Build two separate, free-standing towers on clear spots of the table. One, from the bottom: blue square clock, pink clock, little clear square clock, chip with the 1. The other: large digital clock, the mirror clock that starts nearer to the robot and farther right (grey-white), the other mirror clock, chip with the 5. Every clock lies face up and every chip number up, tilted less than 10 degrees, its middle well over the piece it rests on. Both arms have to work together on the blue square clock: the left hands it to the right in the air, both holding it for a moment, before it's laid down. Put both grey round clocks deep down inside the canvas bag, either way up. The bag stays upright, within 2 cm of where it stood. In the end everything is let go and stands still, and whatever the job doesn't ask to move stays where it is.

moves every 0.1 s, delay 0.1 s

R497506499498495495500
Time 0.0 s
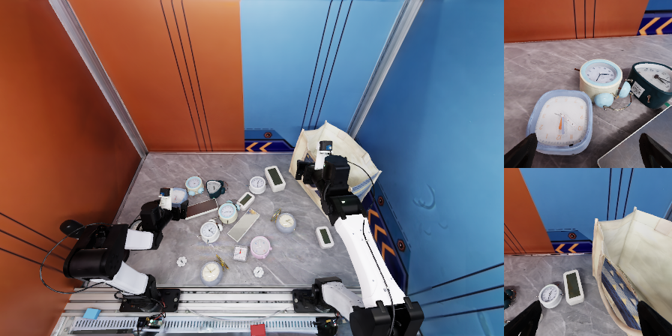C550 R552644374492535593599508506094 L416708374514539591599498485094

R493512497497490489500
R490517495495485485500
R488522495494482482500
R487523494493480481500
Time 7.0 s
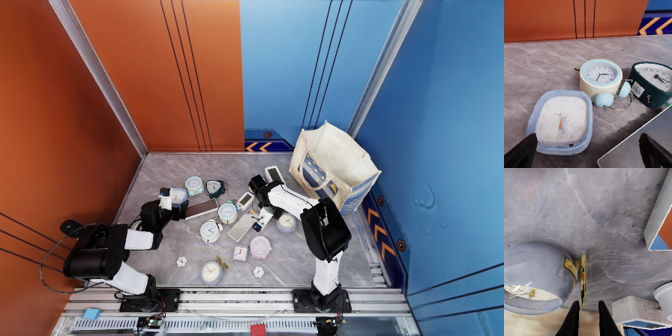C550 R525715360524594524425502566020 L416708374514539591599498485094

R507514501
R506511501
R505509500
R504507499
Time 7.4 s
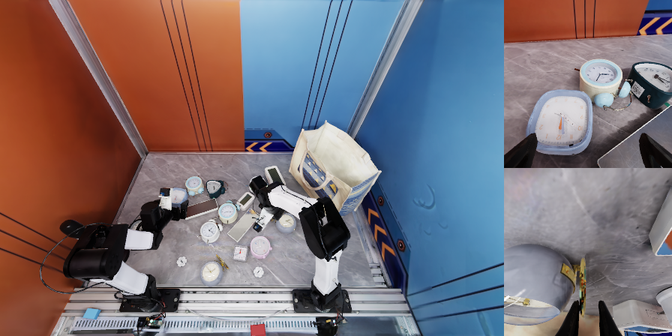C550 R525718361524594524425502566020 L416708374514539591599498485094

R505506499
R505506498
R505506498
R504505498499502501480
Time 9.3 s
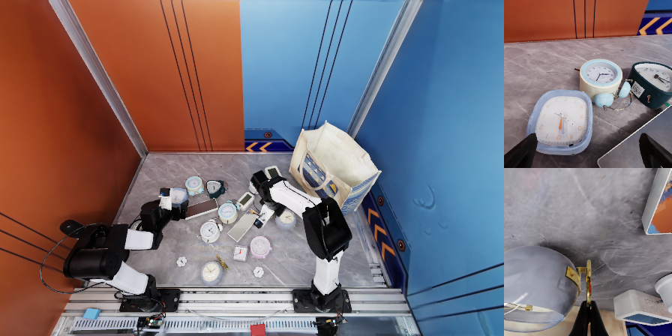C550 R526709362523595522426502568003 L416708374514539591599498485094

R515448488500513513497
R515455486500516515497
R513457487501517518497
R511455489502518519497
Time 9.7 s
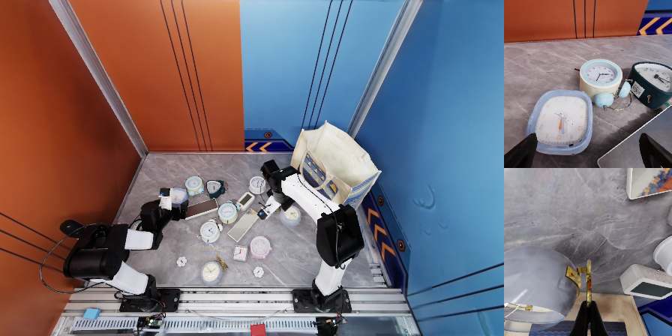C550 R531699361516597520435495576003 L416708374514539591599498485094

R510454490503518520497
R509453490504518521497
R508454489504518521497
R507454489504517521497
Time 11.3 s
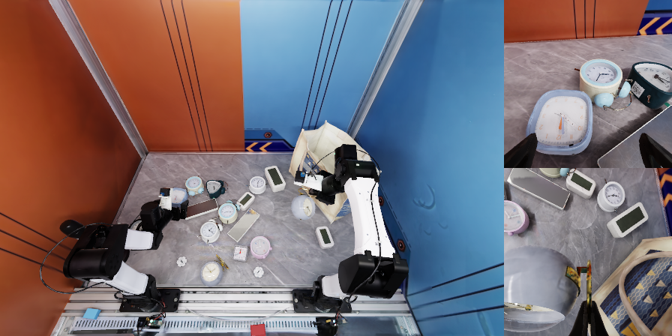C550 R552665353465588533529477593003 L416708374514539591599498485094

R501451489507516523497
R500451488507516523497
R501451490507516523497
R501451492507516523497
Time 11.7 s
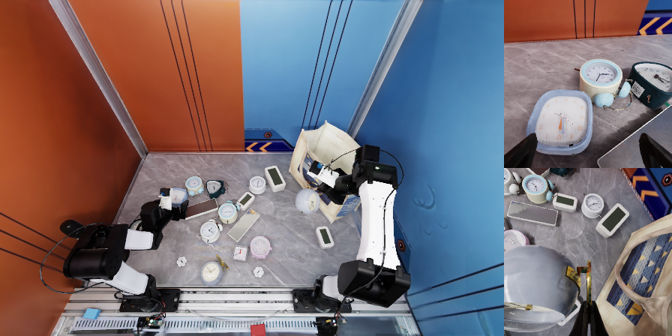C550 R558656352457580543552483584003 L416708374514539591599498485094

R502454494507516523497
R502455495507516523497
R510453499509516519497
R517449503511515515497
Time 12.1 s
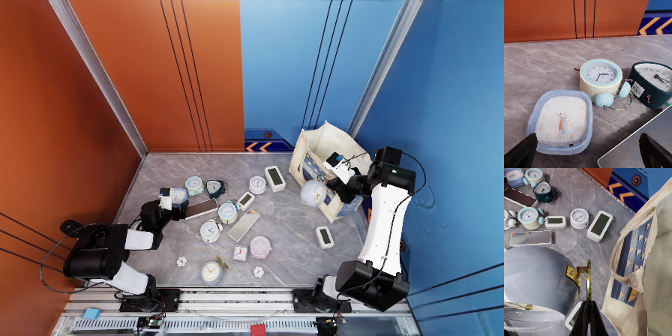C550 R564649352454571553571494570003 L416708374514539591599498485094

R522451509512513510497
R524459514510511507497
R525468517509509505497
R516473513508506503497
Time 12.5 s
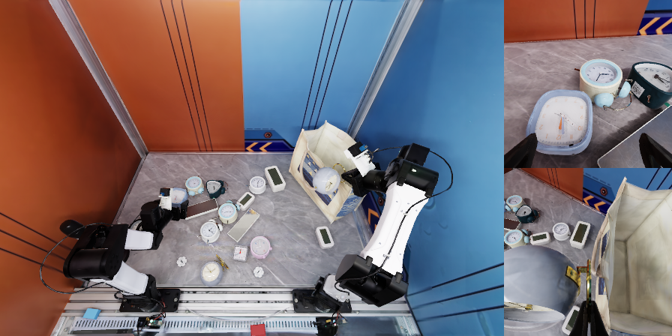C550 R574641355459564565582495557003 L416708374514539591599498485094

R517471514509506502497
R520468517510507500497
R528466521511509500497
R520471517510506499497
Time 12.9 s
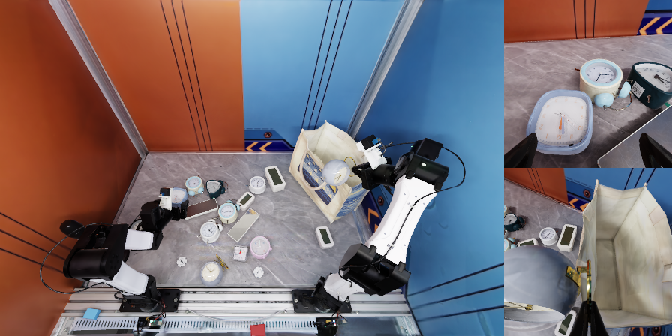C550 R584638360465562570588497547003 L416708374514539591599498485094

R521472517510507499497
R523471518510508498497
R531468522511510497497
R525471518510508497497
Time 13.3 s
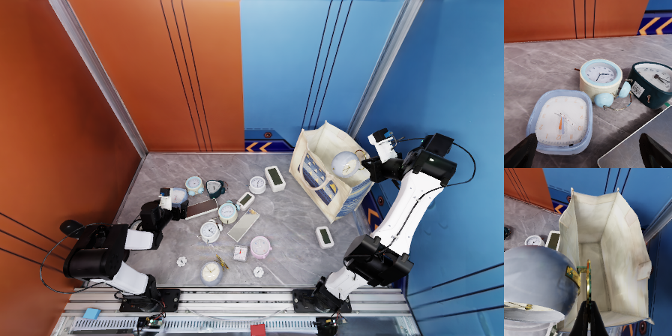C550 R593635366471560575592496539003 L416708374514539591599498485094

R523480522507510495497
R522486526505512493497
R517485523505510492497
R510492526499509489497
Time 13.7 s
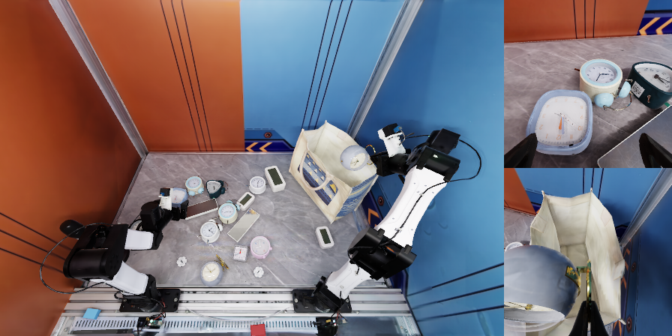C550 R602636372481560577596495528003 L416708374514539591599498485094

R504498527494508486497
R497505530490509483497
R495514527487511482497
R496516522486514482497
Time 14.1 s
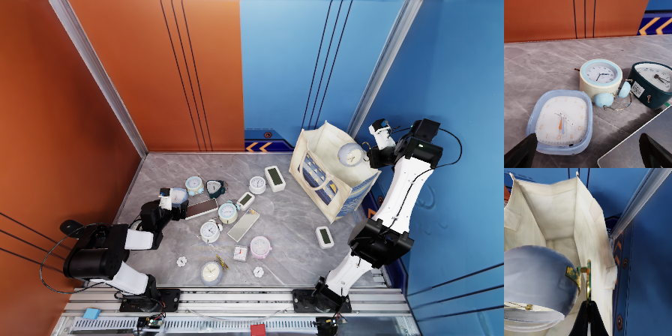C550 R603642381492570571596488523003 L416708374514539591599498485094

R499511520488516481497
R501504518490519480497
R501500516492520479497
R500499513494522479497
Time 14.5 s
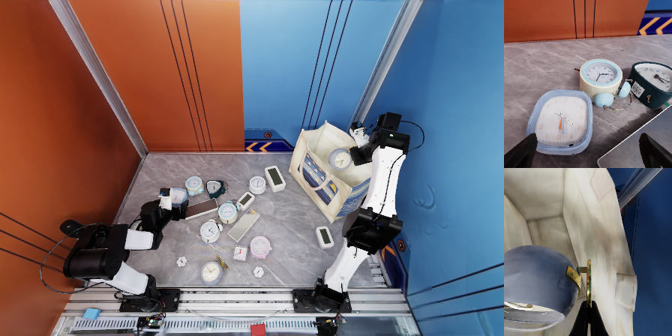C550 R600653388511583555596476517003 L416708374514539591599498485094

R500500510495523480497
R501508507496521482497
R503514507496519485497
R505509504498515488497
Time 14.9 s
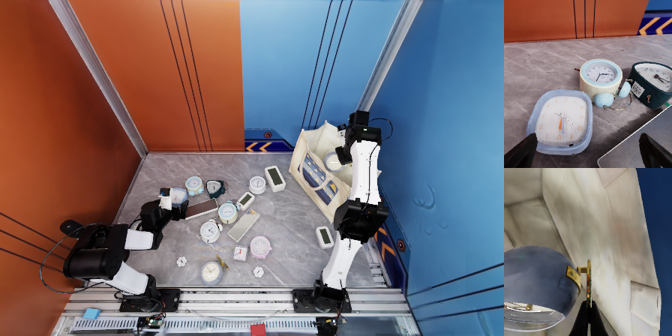C550 R597661391532586540593463507003 L416708374514539591599498485094

R505514506498510492497
R503520505497505494497
R501516505499503496497
R500519509499500497497
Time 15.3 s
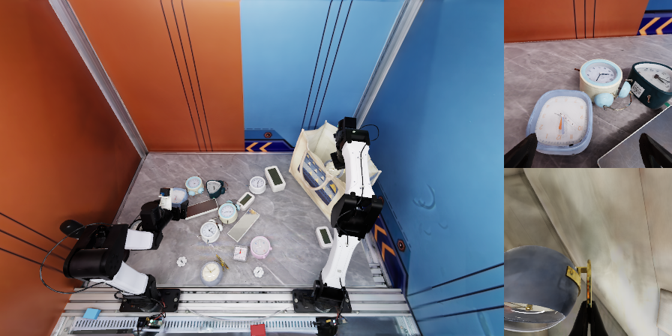C550 R598672390539588528591459503003 L416708374514539591599498485094

R499521513500498498497
R499513513501498498497
R499515513501496499497
R499515513501494501497
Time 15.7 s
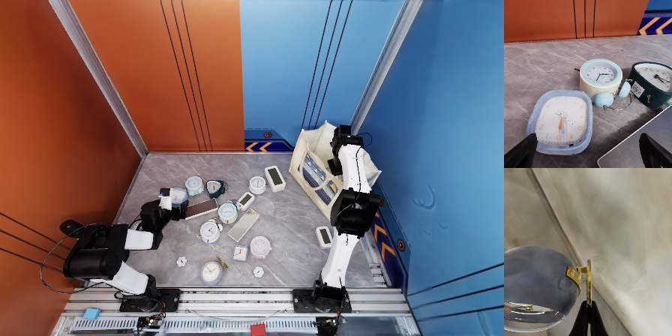C550 R599683390538590522591460506003 L416708374514539591599498485094

R499519511500493502497
R498521512499493503497
R500523512499495502497
R500525512498496502497
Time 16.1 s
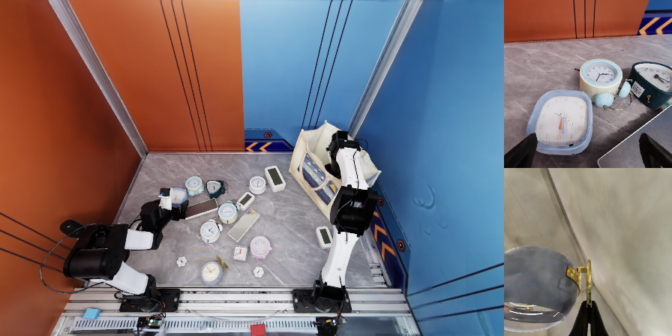C550 R598692391534592519592463512003 L416708374514539591599498485094

R498515510500496501497
R496513510500497500497
R496510509500498500497
R497509510500498499497
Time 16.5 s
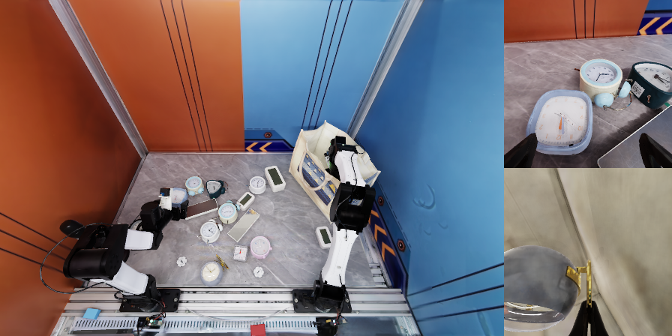C550 R599701392532594514593466515003 L416708374514539591599498485094

R498506508
R498503508501499499497
R498500508501499499497
R497500509
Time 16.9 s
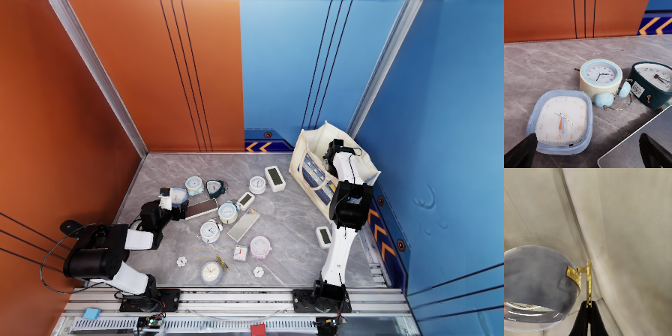C550 R599706392531594511593467517003 L416708374514539591599498485094

R497500509501499499497
R498498509
R498496510502500499497
R498497510
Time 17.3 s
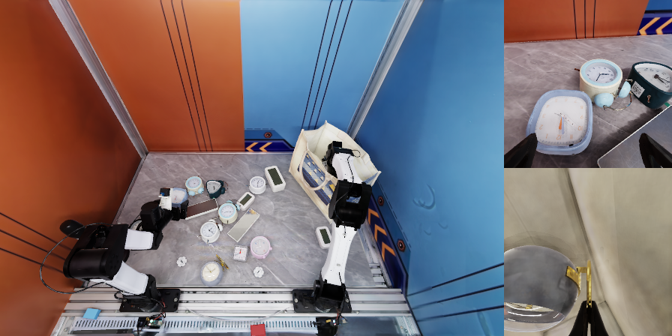C550 R598710391531595508593468518003 L416708374514539591599498485094

R498497510
R498497509
R498497509
R498496509503500499497
R499496509503500499497
R498496509
R498497509
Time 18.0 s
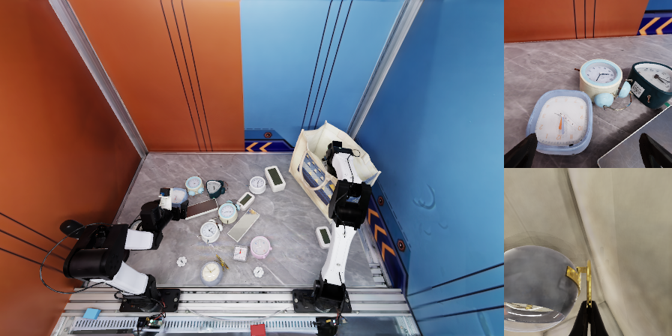C550 R599710392531595508593468518003 L416708374514539591599498485094

R498497507
R498497505
R498497504
R499497502
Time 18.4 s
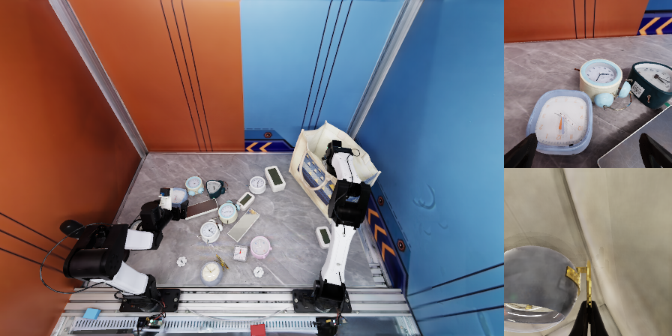C550 R598709393531595510593468517003 L416708374514539591599498485094

R500497501
R501497500
R501498499
R501498499
R501498499
R501498499
R501498499
R501498499
R500498499
R500498499
R501498499500500499517
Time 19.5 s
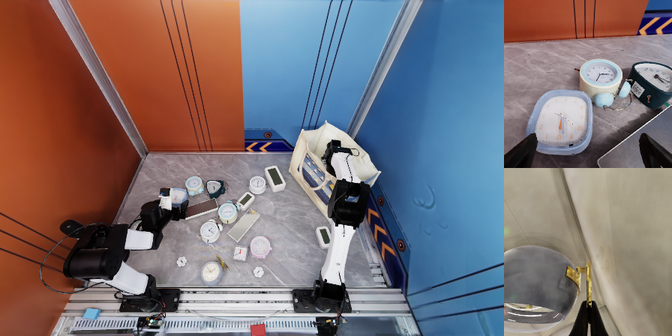C550 R598709394531594511593467517003 L416708374514539591599498485094

R500498499500500499517
R500498499500500499513
R500498499
hold
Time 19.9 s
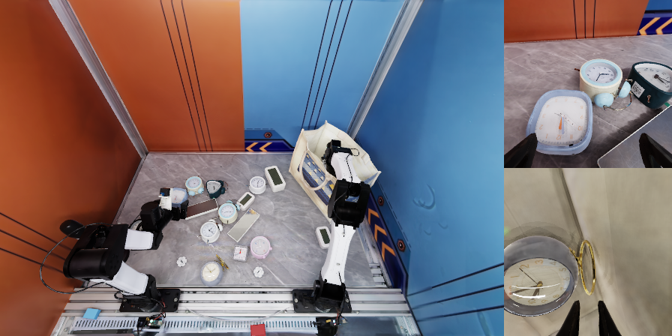C550 R598709394532594511593467516019 L416708374514539591599498485094

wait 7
R499481498503498501500
R498462497506497503500
R496441494510495506500
R494428492512494509500
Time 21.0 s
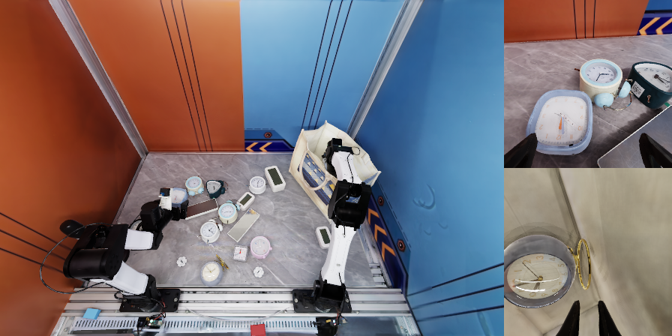C550 R598704394532594514592466517019 L416708374514539591599498485094

R491425491513493514500
R491429489513493519500
R493435486514492521500
R493439483514491522500
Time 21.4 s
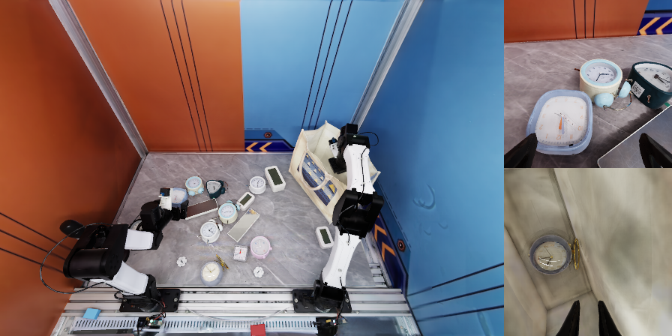C550 R596682393524593529594471517019 L416708374514539591599498485094

R496439480516491519500
R500436480519491516500
R505440474521491515500
R509443470523490515500
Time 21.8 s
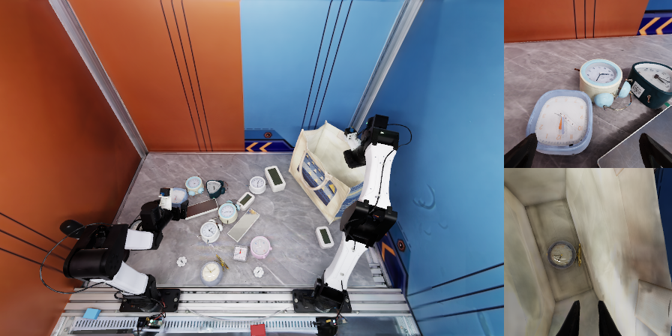C550 R599659386506588547597484517019 L416708374514539591599498485094

R507453465523489515500
R502463463523487515500
R486478467516486510500
R474485473510485504500
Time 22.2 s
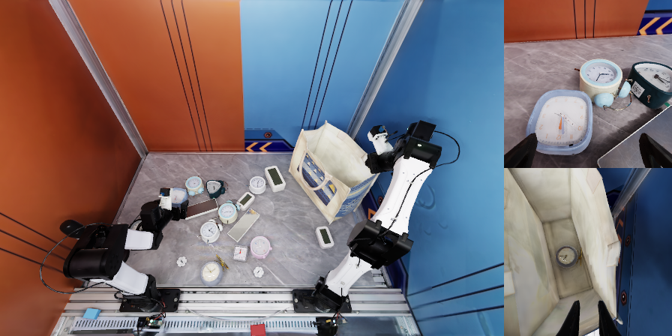C550 R604645373496578562598491517019 L416708374514539591599498485094

R469491479506486500500
R465497480502488499500
R463504478499490499500
R461508478497491499500
